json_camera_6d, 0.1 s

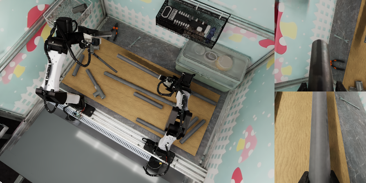R 177 -80 1195, -59 -39 71, 47 -88 -9, 27. L -228 -313 985, 67 -34 65, -12 83 55, 32. Camera 1206, 0 -32 -95
{"right": {"position": [0.177, -0.080, 1.195], "rotation": [-0.656, -0.282, -0.700, 0.472, -0.877, -0.089], "gripper": 0.027}, "left": {"position": [-0.228, -0.313, 0.985], "rotation": [0.730, 0.448, -0.517, -0.116, 0.826, 0.551], "gripper": 0.032}}

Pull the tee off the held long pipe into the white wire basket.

{"right": {"position": [0.172, -0.113, 1.212], "rotation": [-0.704, -0.329, -0.629, 0.487, -0.869, -0.089], "gripper": 0.000}, "left": {"position": [-0.252, -0.357, 0.944], "rotation": [0.782, 0.546, -0.300, -0.148, 0.630, 0.762], "gripper": 0.000}}
